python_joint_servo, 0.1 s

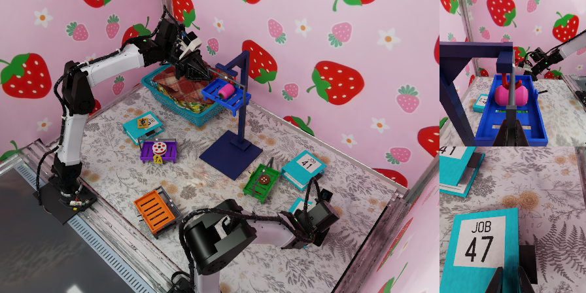R joints -22 93 49 -6 -19 -21, 390 -409 82, 69 6 -72, 9 -100 0, 16. L joints -12 117 116 -26 76 26, 445 55 362, 3 -99 -11, -100 -3 1, 8. Camera -173 -534 1025, 49 43 -76, 65 -76 -1
right.servo_j([-0.392, 1.615, 0.849, -0.100, -0.329, -0.363])
right.gripper.move(0.016)
left.servo_j([-0.204, 2.038, 2.017, -0.461, 1.321, 0.457])
left.gripper.move(0.008)

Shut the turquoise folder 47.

right.servo_j([-0.402, 1.676, 0.835, -0.017, -0.339, -0.375])
left.gripper.move(0.002)
